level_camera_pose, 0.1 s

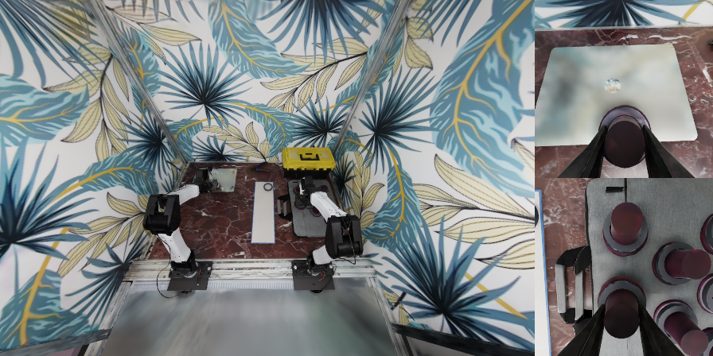R 221 802 452, 2 93 36, 100 -2 0, 41. L -346 819 587, 1 76 66, 100 0 -1, 44. Camera 888, 1 79 62, 100 -2 0
R555701363502593536600498500041 L414705397501576566600500499044

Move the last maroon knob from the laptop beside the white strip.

R558702365499592538600500501000 L419701389498573569600500503000
